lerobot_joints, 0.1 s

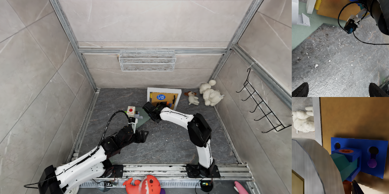R joints 47 118 90 -46 75 -107, 407 -107 189, 75 -61 -24, 63 78 -1, 28. L joints -49 48 28 -15 -2 -40, 195 87 164, 56 -60 -57, -31 -79 53, 83. Camera -120 63 901, 64 0 -77, 0 -100 0
{"right_j1.pos": 47.4, "right_j2.pos": 118.2, "right_j3.pos": 90.4, "right_j4.pos": -46.4, "right_j5.pos": 75.4, "right_j6.pos": -106.7, "right_grip.pos": 31, "left_j1.pos": -48.8, "left_j2.pos": 47.5, "left_j3.pos": 28.1, "left_j4.pos": -15.4, "left_j5.pos": -1.8, "left_j6.pos": -40.5, "left_grip.pos": 90}

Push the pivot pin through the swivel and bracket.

{"right_j1.pos": 47.8, "right_j2.pos": 117.0, "right_j3.pos": 89.2, "right_j4.pos": -43.6, "right_j5.pos": 75.3, "right_j6.pos": -108.1, "right_grip.pos": 31, "left_j1.pos": -48.8, "left_j2.pos": 47.5, "left_j3.pos": 28.1, "left_j4.pos": -15.4, "left_j5.pos": -1.8, "left_j6.pos": -40.5, "left_grip.pos": 90}
